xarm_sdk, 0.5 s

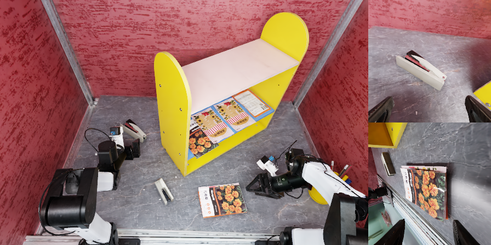R 191 -213 86, 3 71 -71, 4 -71 -70, 59. L 399 301 95, 93 -12 -36, -7 -99 15, 88. Camera -133 64 871, 64 -1 -77, 1 -100 2
right.set_servo_cartesian([191.2, -213.0, 85.6, -135.1, -2.6, 0.4])
right.set_gripper_position(571)
left.set_servo_cartesian([398.6, 301.1, 95.5, 157.1, -67.3, 17.3])
left.set_gripper_position(850)

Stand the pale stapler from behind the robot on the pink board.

right.set_servo_cartesian([179.5, -165.4, 98.9, -135.0, -24.5, 12.4])
right.set_gripper_position(624)
left.set_servo_cartesian([461.1, 301.6, 91.8, 168.9, -48.0, 21.7])
